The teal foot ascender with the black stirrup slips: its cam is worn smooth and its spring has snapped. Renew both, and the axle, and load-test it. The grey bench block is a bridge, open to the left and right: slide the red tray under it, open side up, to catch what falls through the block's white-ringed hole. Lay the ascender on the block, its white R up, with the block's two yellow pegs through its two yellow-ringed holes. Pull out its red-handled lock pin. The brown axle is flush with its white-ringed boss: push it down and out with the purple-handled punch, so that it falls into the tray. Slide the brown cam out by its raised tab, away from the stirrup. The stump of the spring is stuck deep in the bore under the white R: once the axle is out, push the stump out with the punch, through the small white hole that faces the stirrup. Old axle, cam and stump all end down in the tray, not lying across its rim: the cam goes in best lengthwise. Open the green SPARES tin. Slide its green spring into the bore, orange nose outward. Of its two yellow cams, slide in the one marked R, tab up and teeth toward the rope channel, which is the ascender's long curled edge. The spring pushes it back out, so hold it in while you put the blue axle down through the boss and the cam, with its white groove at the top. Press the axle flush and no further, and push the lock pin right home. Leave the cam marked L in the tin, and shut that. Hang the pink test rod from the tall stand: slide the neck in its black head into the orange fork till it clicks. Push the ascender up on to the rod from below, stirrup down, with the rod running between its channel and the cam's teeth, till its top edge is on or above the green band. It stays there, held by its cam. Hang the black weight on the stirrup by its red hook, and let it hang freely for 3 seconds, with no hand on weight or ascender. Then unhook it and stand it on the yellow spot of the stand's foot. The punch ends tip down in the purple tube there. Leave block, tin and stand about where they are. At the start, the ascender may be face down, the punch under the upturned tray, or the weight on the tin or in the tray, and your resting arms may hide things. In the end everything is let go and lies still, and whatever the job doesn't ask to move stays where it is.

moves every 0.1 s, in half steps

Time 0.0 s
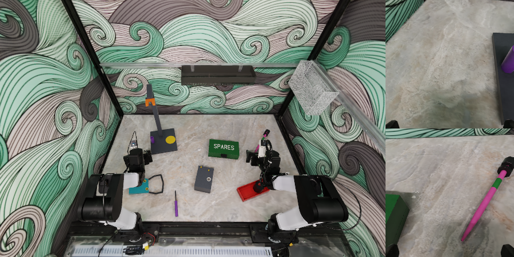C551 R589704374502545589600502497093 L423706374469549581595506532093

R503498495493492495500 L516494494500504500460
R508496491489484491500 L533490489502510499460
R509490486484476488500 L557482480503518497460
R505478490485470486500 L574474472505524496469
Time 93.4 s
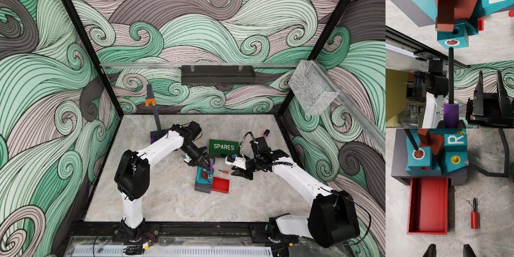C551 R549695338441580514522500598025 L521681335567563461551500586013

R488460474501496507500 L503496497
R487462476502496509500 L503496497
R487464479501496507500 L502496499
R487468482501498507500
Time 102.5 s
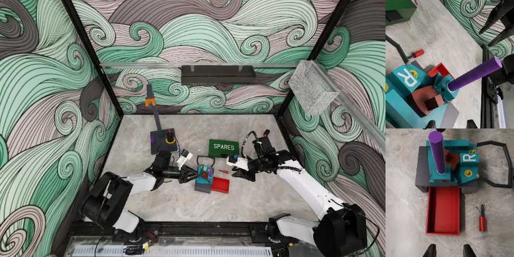C551 R547687333437577513520500598025 L508694335596528505523435428029

L502464514574520475500
L501462513575518474500
L501462510575518474500
L499466508575518474500
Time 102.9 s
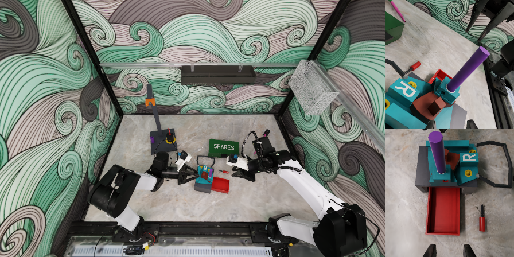C551 R547687333437577513520500598025 L507695336598519502511453413029

L498464507575518474500
L498464507575518474500
L497464505574518475500
L505466503568516478500
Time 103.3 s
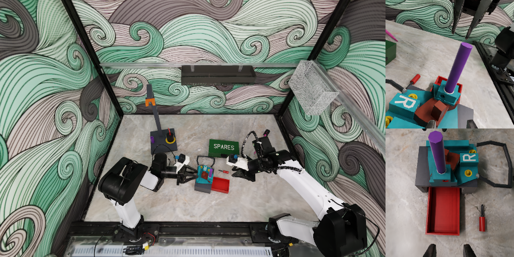C551 R547687333437577513520500598025 L507695336599510496499475403029

L513466502559514480500
L518466503552510484500
L517466507543506486500
L521466508535504488500
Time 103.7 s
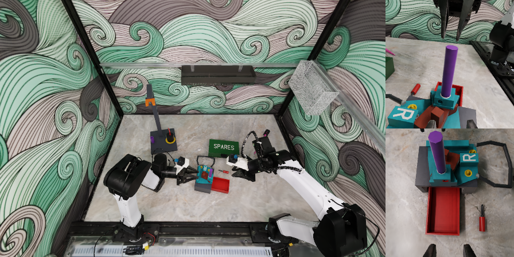C551 R547687333437577513520500598025 L508694335600506492493490401029

L524472509528502489500
L523476511522500492500
L519476513520498493500
L513476518517496493500
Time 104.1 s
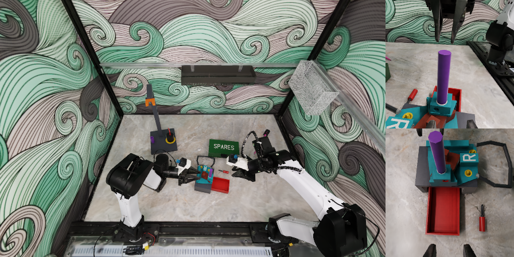C551 R547687333437577513520500598025 L510693334599505489490493401029

L510476518517494493500
L509476519517494493500
L509478519517494493500
L510478518516494494500
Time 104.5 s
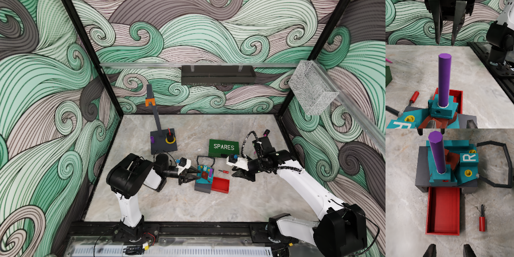C551 R547687333437577513520500598025 L510692334599504490490496401029

L509482516513494494500
L505488512510496496500
L501494507506496498500
L500498503
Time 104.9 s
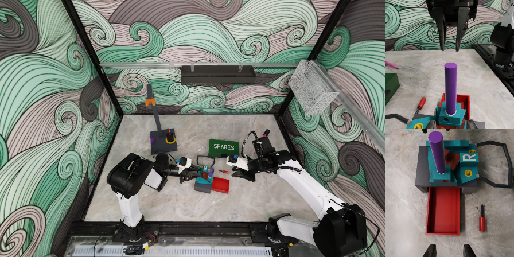C551 R547687333437577513520500598025 L511690336600502492492501400029

hold
hold
hold
hold
L513500497
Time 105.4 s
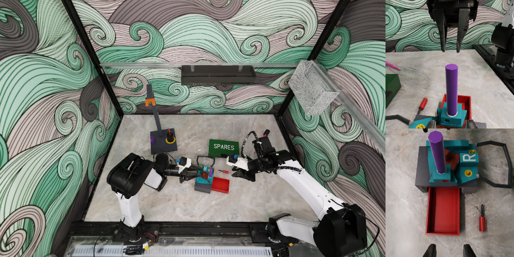C551 R547687333437577513520500598025 L511690336600502492492502400029

L526500496
L537498497
L540498503
L533498508
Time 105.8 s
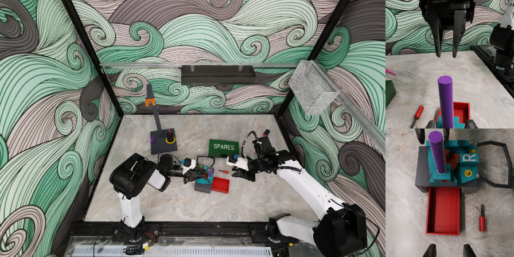C551 R547687333437577513520500598025 L516689334600502490490504401029

L528502508494496502500
L525504507494498502500
L521506506491498502500
L521506506491498502500
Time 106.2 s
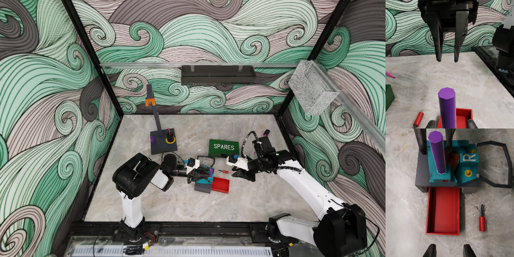C551 R547687333437577513520500598025 L520689334600502491491504400029

L515504505494498502500
L515502505
L518502505
L515504505494498502500
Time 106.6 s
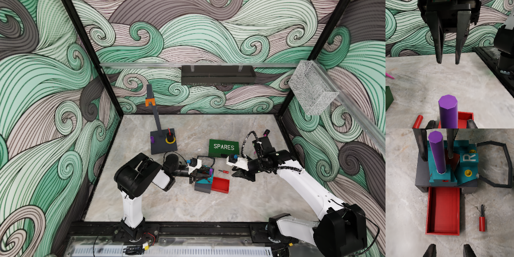C551 R547687333437577513520500598025 L523689334600502491491503400029

L510504505494498502500
L504504505494498502500
L502502506
L503502503
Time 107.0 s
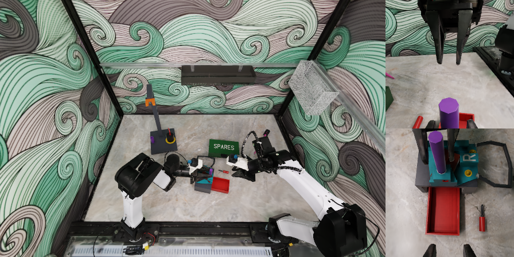C551 R547687333438577513520500598025 L523690335600502492492503400029

L503502503494500502491
L503502503496500501491
L501500502497500500483
L500500500498500501485
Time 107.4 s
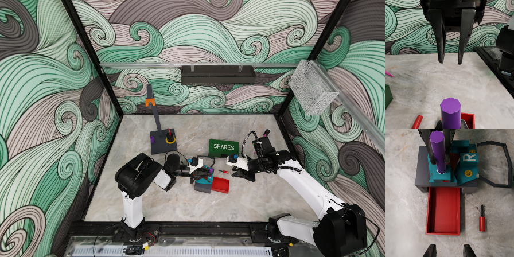C551 R547687333438577513520500598025 L523690335600503492492501400014

L500500500500500500489
L500500500500500500489
L500500500500500500494
L500500500500500500494
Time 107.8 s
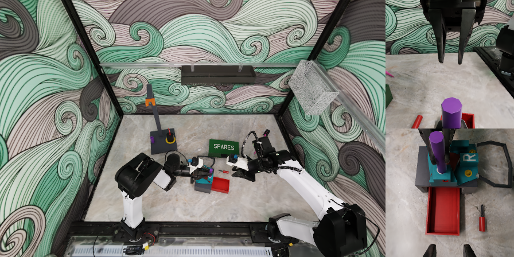C551 R547687333438577513520500598025 L524690335600503492492501400014

L500500500500500500494
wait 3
L500496500
L500490500
L499482498
L500474497
L499464496
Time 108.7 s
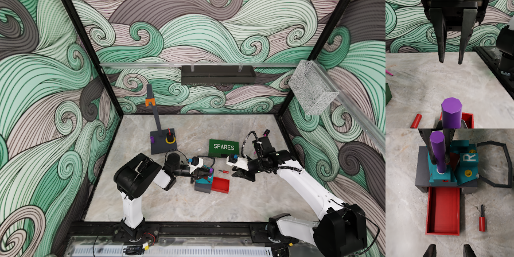C551 R547687333438577513520500598025 L524689335600504492492499400014

L500456497
L499448498
L500444500
L499442498
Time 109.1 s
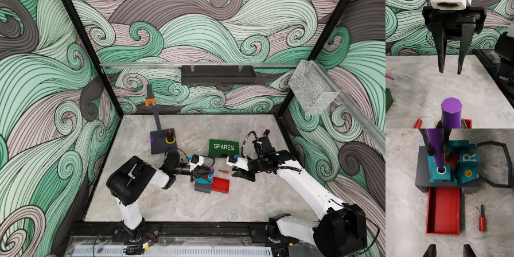C551 R547687333438577513520500598025 L524684335600504492492499400014

L500440500
L499440498
L499438498
L498434504498498501490
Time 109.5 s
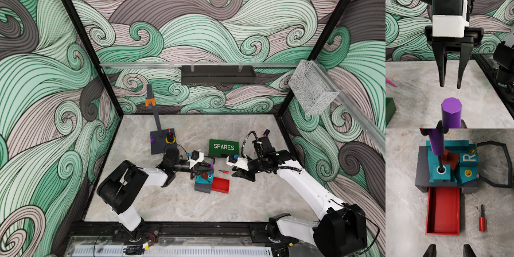C551 R547687333438577513520500598025 L524676335600504492492499400014

L498432513494496502490
L498452528482490510490
L497476540470486518490
L497504548462484523490
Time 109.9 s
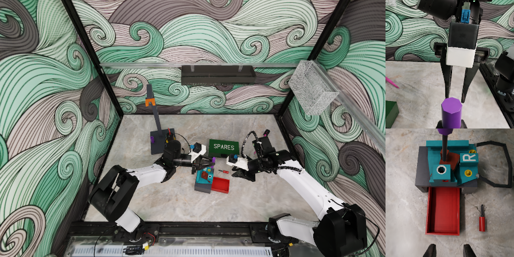C551 R547687333438577513520500598025 L525670339600508495495491401013

L495516552459482526490
L492522555457480527490
L492528555456480525490
L494536553454480527490
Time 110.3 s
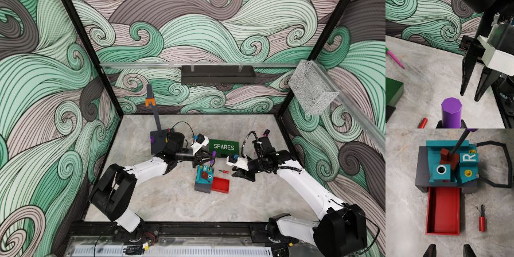C551 R547687333438577513520500598025 L526672346598520501506471404013

L494542553453480528490
L492538552453482528490
L491536553454482527490
R484498503496506493500 L489538552454480527490
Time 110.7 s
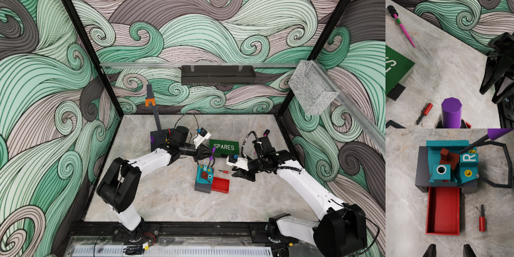C551 R547687333438577513520500598025 L526677355594534503520453414013

R470496505495512486500 L490540549454480527490
R450492509489520475500 L488542547454482527490
R444496518485532468500 L490540549456482525490
R442502522480540462500 L487540549456482525490
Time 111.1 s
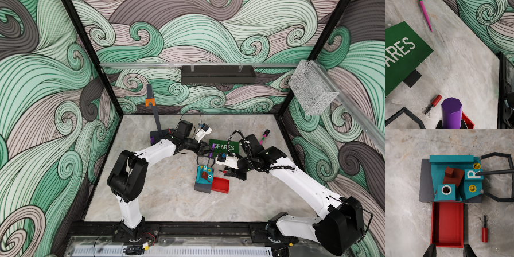C551 R536684333446583512522500598025 L527683363588546503534439428013

R448506519479546457500 L487542546454480527490
R454508517478548453500 L487544543454480527490
R457508514478548453500 L486544542454480527490
R461510510479548452500 L485546540453482528490
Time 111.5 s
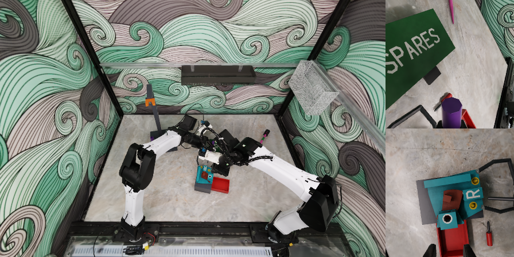C551 R522682336464593512537502593025 L527689371581558500549432445013

R463510506478548450500 L483546541451482527490
R490514501483538462500 L482534521463486519490
R502528499485532465500 L480538517463486519490
R513538494486526469500 L481536514462486520490
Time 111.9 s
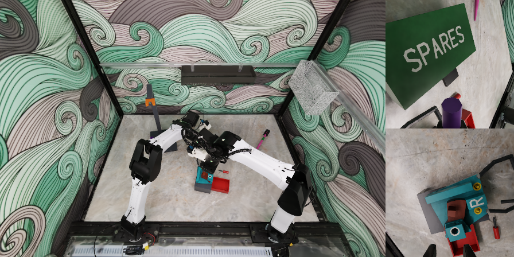C551 R515683337480598510551501586025 L527695377575566495559429461013

R506536500489522475500 L489528523469488516490
R504534499491514481500 L483532517471488515490
R513526497495510486500 L480530507472490514490
R513520499496506490500 L481526509475490511490
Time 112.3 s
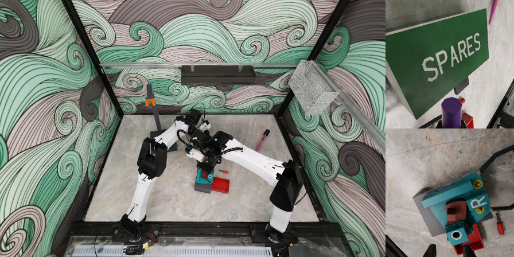C551 R514686337487599508556500583025 L527699381571570491566430472013

R510520499498504491500 L484522509478492511490
R510522499498504491500 L485520508479492510490
R510522499498504491500 L486514505484494506490
R510522499498504491500 L483516502484494506490
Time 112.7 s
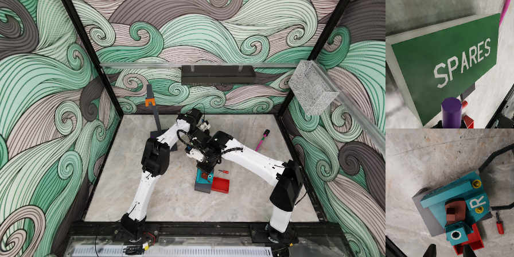C551 R514686337487599509556500583025 L527701382568572488569431478013

R509522498496502493500 L484516503484494506490
R509522498496502493500 L487516509486494505490
R509522498496502493500 L486514505487496503490
R509518498496502493500 L485510498489496502490
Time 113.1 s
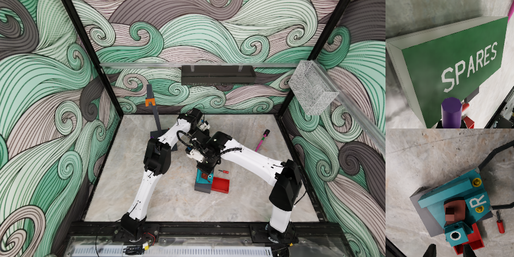C551 R515688337489599508557500582025 L527703384567573487571432482013

R504512499 L486504496491498502490
R504504499 L487502498493498501490
L487502498493498501490
L489502499493498501490
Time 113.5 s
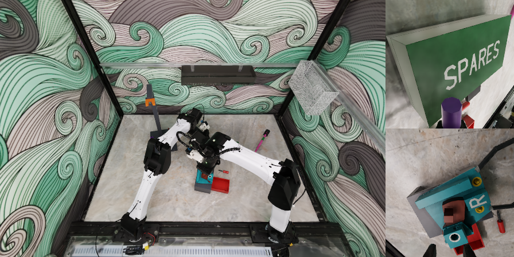C551 R515689337491599508557499582025 L526703383566574486572433483013

L490502501
L494502500
hold
L502500496
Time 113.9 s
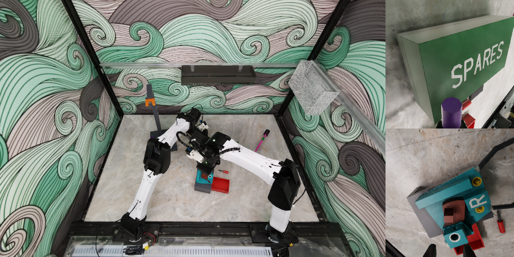C551 R515689337491599507557499582025 L525704384565574485573433485013

L505500496
L503500497
L503500497
L503498497
L503498497
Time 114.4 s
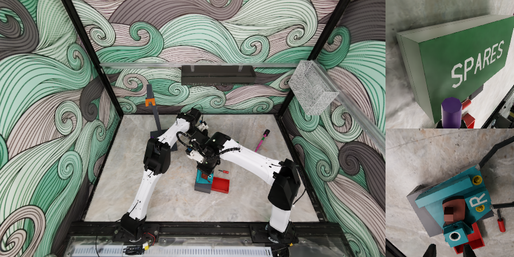C551 R516689337491599507557499582025 L525704384566574485572433485013

hold
hold
hold
hold
R497508500
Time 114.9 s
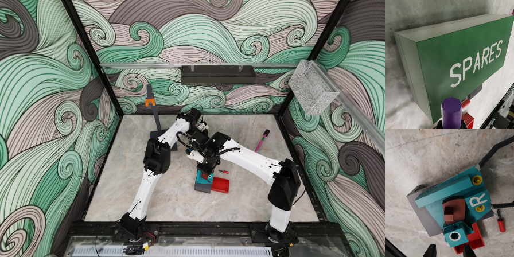C551 R516689337491599507557499582025 L525704383566574485572432485013

R497520500
R494534502
R488540505
R484540509504500505500
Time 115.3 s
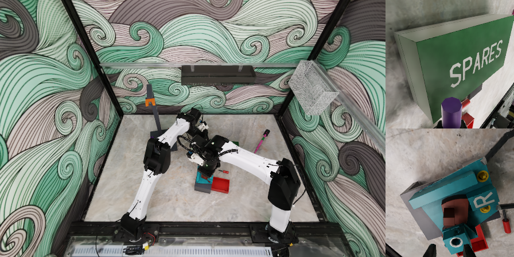C551 R517695335494600505558500582025 L525704383566574485572432485013

R481536511504500507500
R479526513504500507500
R478524511505500506500
R479522510504500505500
